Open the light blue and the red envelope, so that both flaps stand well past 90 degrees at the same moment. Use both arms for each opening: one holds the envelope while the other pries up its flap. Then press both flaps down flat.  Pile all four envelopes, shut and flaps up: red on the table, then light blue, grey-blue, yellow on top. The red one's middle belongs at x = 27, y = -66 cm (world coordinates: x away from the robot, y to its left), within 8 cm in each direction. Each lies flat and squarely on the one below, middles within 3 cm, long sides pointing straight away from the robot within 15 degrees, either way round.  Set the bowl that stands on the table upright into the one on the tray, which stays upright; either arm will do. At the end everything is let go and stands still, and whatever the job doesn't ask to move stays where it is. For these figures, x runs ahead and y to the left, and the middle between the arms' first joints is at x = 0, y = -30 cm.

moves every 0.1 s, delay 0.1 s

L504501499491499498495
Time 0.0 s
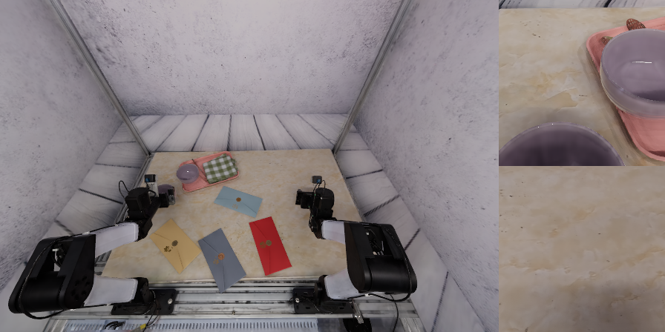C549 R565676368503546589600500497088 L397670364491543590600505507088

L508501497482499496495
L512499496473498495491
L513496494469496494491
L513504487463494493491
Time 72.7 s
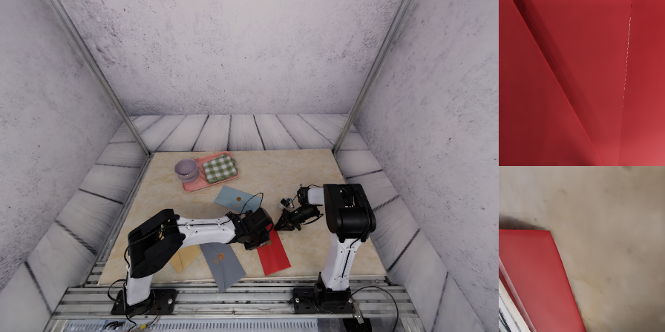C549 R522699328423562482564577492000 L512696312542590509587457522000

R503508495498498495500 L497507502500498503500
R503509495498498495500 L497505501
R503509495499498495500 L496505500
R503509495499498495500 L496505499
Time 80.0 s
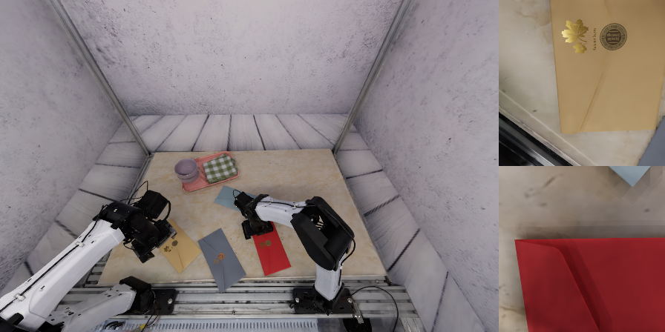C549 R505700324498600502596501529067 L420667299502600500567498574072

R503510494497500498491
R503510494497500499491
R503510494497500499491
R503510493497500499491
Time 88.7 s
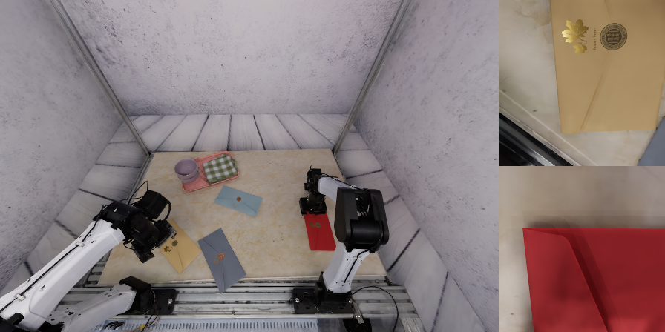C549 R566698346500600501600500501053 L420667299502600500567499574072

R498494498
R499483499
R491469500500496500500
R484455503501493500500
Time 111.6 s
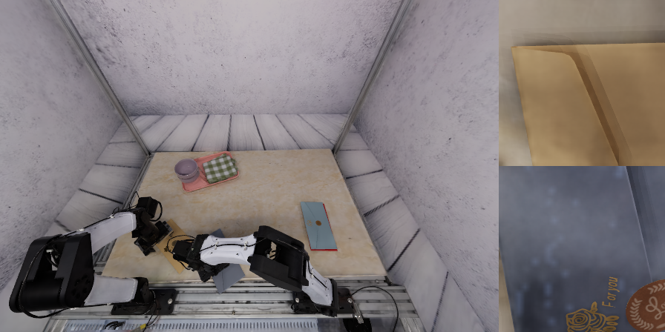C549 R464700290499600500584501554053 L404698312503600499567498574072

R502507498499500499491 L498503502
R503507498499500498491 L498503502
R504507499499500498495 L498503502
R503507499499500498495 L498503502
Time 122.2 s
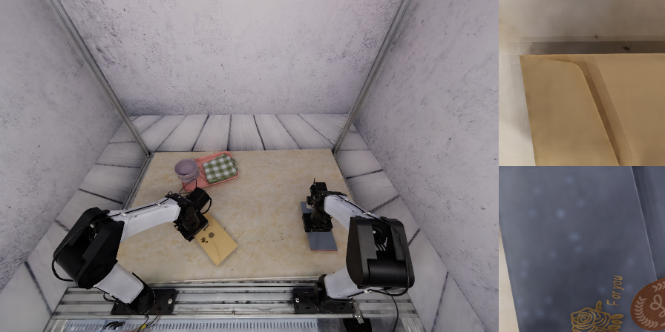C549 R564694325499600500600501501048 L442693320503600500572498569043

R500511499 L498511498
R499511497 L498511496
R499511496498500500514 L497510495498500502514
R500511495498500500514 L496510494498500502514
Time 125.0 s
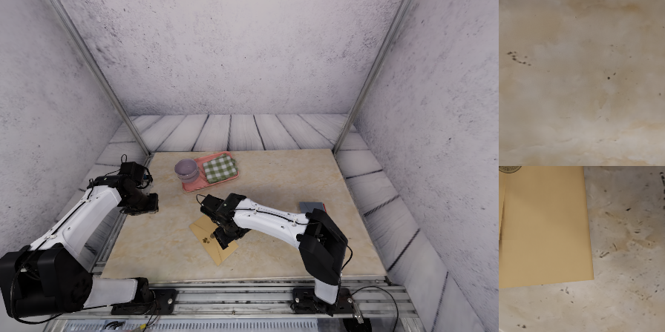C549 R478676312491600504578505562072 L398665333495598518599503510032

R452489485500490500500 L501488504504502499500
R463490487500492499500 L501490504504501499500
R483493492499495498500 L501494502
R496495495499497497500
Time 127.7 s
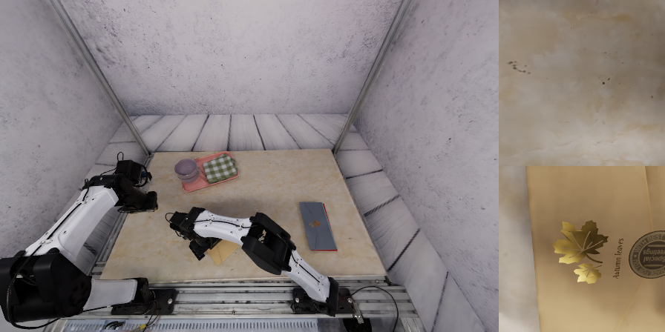C549 R457695309501600499571500571072 L398662334496597522600502508032

R500514500
R502516498
R503516498
R503517498
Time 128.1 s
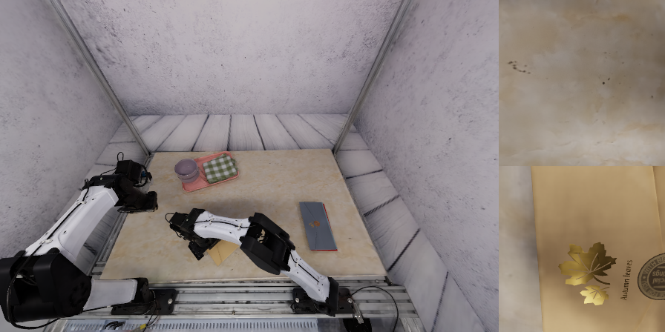C549 R456697310499600500571501571072 L398662334496597522600502508032

R504517498
R504515498
R504511498
R503509498
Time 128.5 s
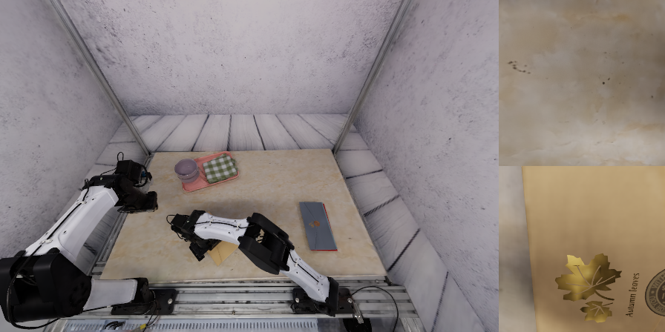C549 R456700310499600500571501571072 L398662334496597522600502508032

R503508498499502499495
R504508498499502499495
R504508498499502499491
R504507498499502499491
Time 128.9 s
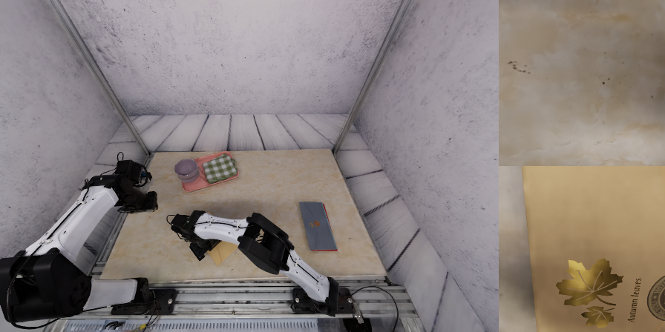C549 R455700310499600500571501570066 L398662334496597522600502508032

R504507498499502499491
R504507497499502499491
R504507497499501499491
R504506497499501499491
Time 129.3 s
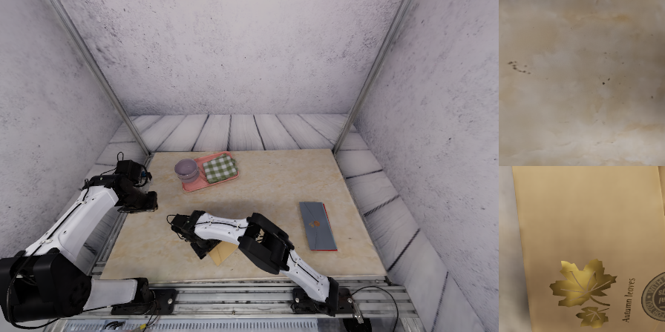C549 R456700310499600500572501569053 L398662334496597523600502508032

R503506497499501499491
R503506497499500499491
R503506497498500498491
R503506498499500498495
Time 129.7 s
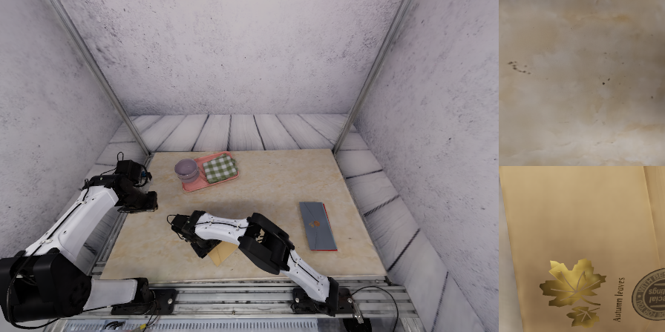C549 R456700310499600501572500569046 L398662334496597523600502508032

R503506498499500498495
R503506497499500498495
R503506498498500498506
R503506498
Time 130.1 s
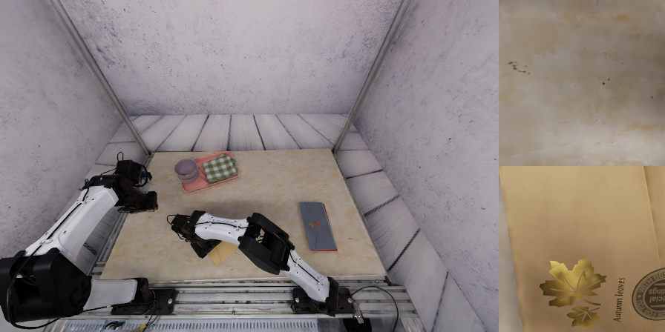C549 R456700310499600501572500569046 L398662334496597523600502508032

R503506498
R503506497
R503506497
R503506497
R503506497
R503506497
R503506497
R503506497
R503506497
R503506497
R503500497
R503494497
R503483497
R503473497
R511457499499502499500
R518445502500503500500
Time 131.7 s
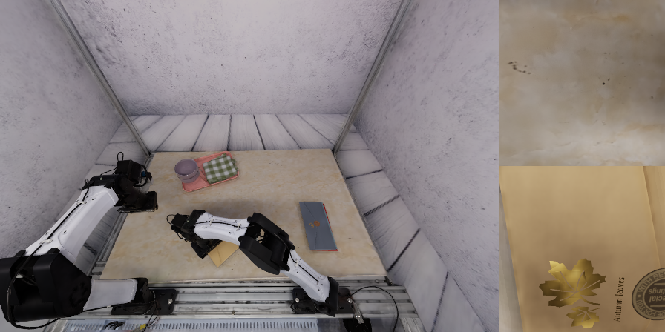C549 R457698309501600499573500569046 L398662334496597523600502508032

R532450505500506501500
R540455509501509503500
R547466511501510503500
R530476509501508504500
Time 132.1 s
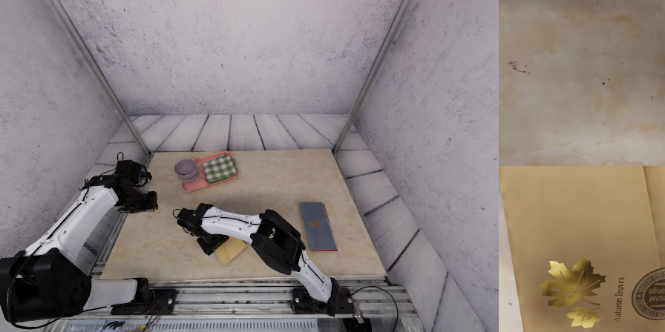C549 R467690310504600497576499565046 L398662334496597523600502508032

R525481510502507505500
R525482510503507506500
R534481510503509506500
R522478511504507507500
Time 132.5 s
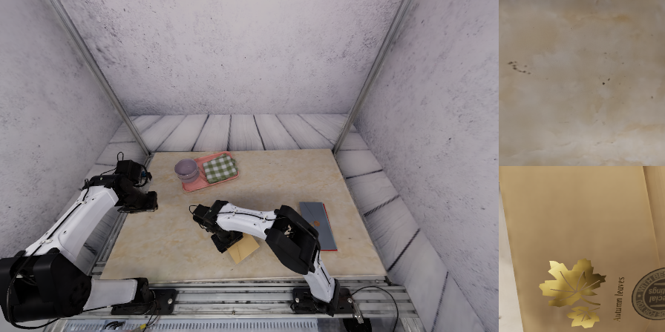C549 R480690310506600496581498558046 L398662334496597523600502508032

R521479513504507507500
R524482512504507507500
R535484511503509505500
R525482511503507505500
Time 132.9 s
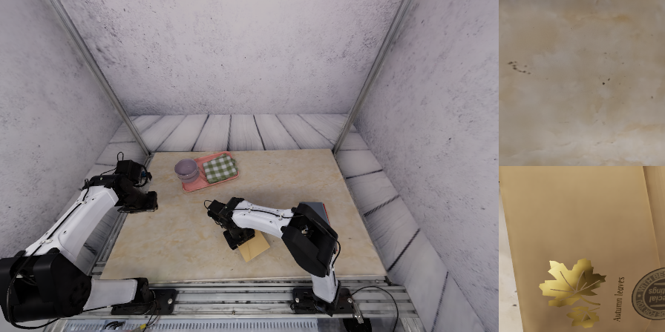C549 R491689312504600496586498551046 L398662334496597523600502508032

R522482512504506506500
R525484511504506506500
R536486510503507504500
R526484511503505504500
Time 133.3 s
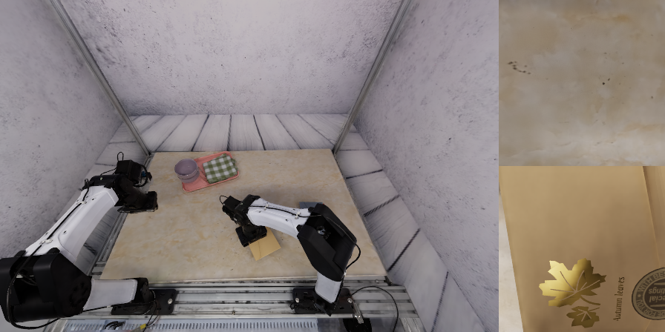C549 R502688314503600496591499542046 L398662334496597523600502508032

R525484512504504505500
R528486511504504504500
R537487510504506503500
R527486510504504503500
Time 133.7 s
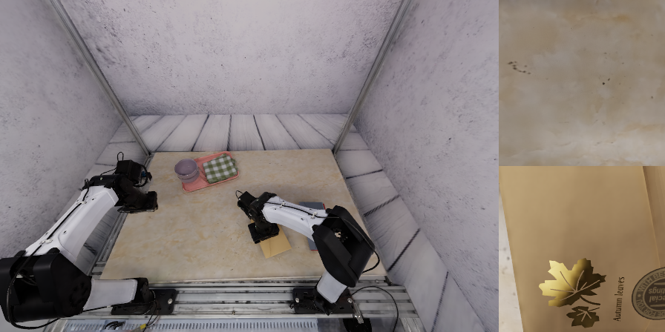C549 R513688316502600496594499534046 L398662334496597523600502508032

R526486511504503504500
R530487511504503503500
R539488512504505503500
R528487510504503502500
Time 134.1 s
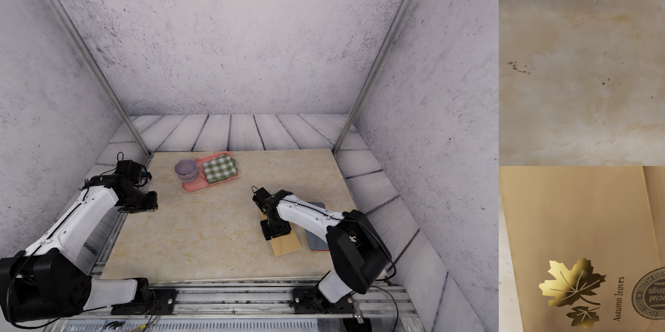C549 R524687318501600495597500525046 L398662334496597523600502508032

R527488510504502502500
R530489510504502502500
R541489510504505501500
R530488509504503502500
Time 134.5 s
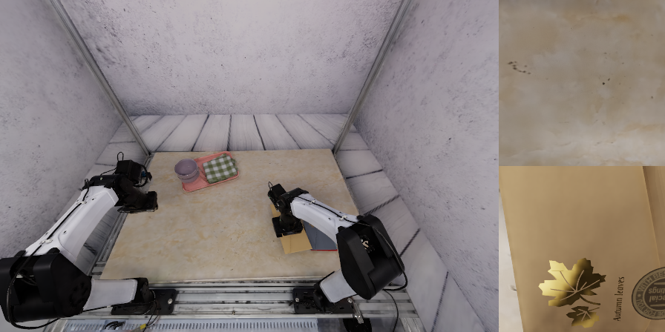C549 R535687319500600495599501517046 L398662334496597523600502508032

R528488510505502501500
R532489510504502501500
R541490511504504500500
R531489509504502500500
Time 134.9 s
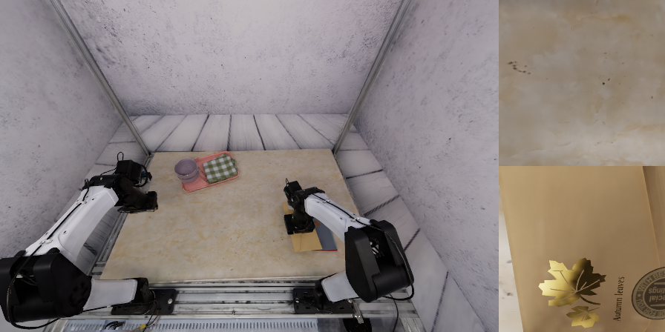C549 R546687321499600495600501508046 L398662334496597523600502508032

R526493508505500500500
R524496508505499500500
R526498508505501500500
R524497510505501500500
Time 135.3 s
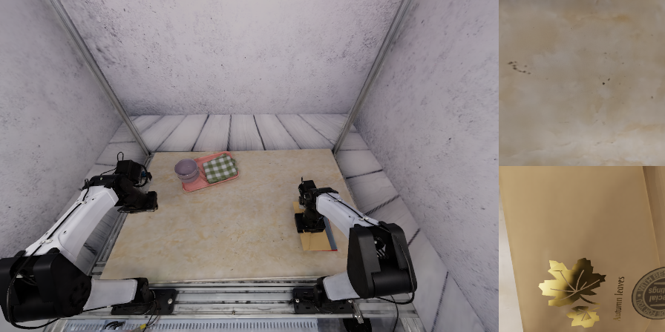C549 R556688322499600495600501502046 L398662334496597523600502508032

R517496509505499499500
R510499508504498499500
R506502506503497499500
R504504505502497499500
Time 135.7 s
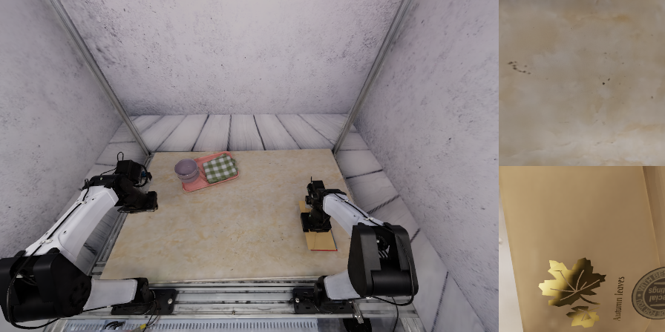C549 R560689323498600498600502500046 L398662334496597523600502508032

R504504505502498499500
R504504505503498499500
R504504505503499499500
R504502505503499499500
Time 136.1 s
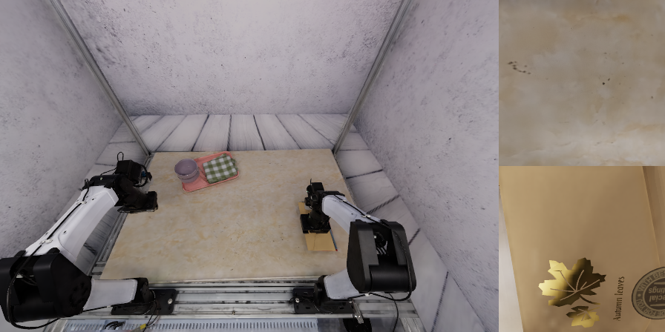C549 R561692323498600497600502500046 L398662334496597523600502508032

R504499506503498499500
R503497506503498499500
R503495506503498499500
R503495504
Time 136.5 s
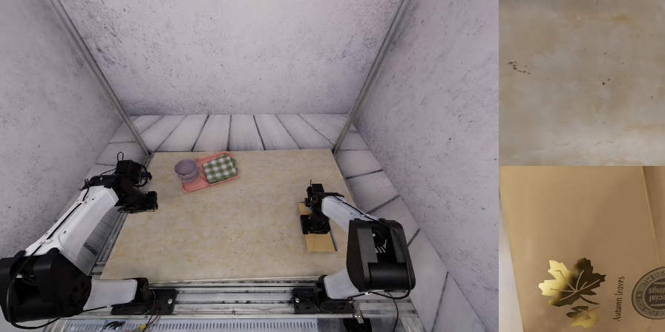C549 R561694323498600498600502500046 L398662334496597523600502508032

R503495504
R503495503
R503495503
R502495503
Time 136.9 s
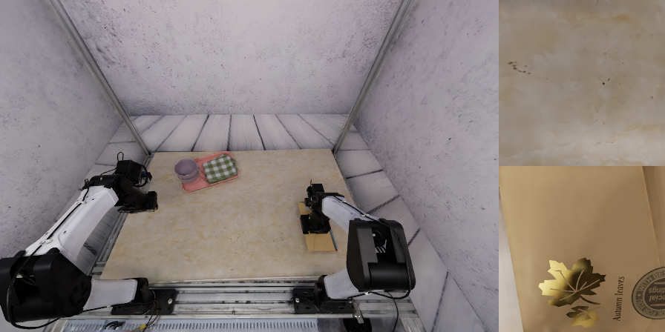C549 R561694323499600498600501501046 L398662334496597523600502508032

R501495503
R501495503
R500496503
R500496503
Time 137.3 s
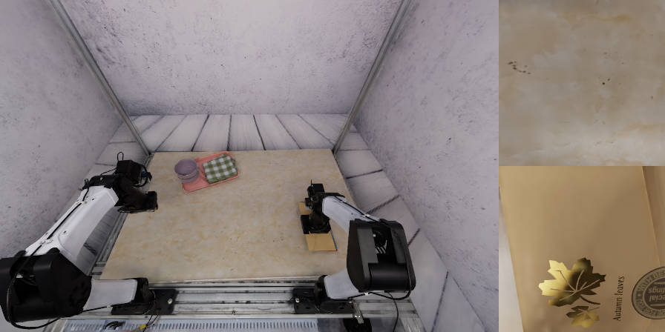C549 R562693323499600499600501502046 L398662334496597523600502508032

R500497502
R500498502
R500498502
hold
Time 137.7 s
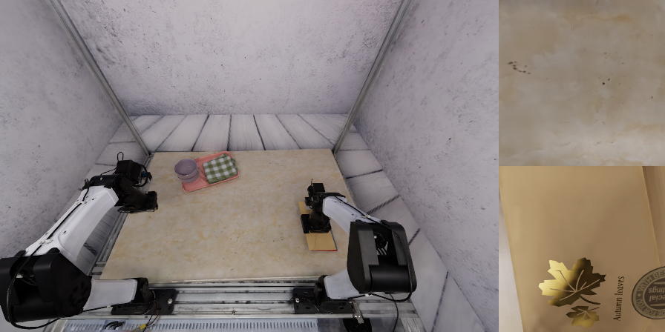C549 R562693324499600500600501502046 L398662334496597523600502508032

hold
hold
hold
hold
